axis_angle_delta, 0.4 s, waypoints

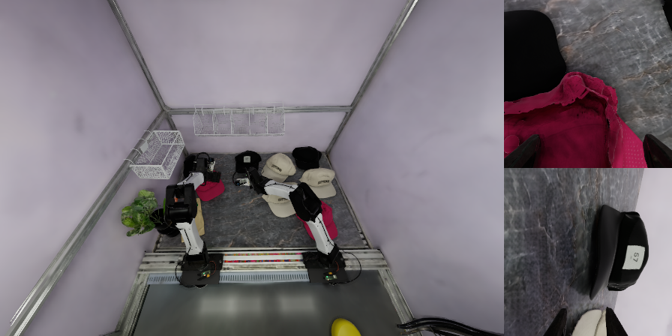R 482 59 60, 76 22 -61, 60 12 79, 36. L 491 318 61, 58 -7 -81, -17 -98 -4, 87. Camera -104 60 872, 63 -1 -77, -2 -100 0

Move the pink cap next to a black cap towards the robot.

right position: 0.0 0.0 0.0; rotation: 0.59 -0.63 0.50 0.4
left position: -1.4 -0.2 -3.0; rotation: -0.18 0.98 0.00 5.0; gripper: 8.8
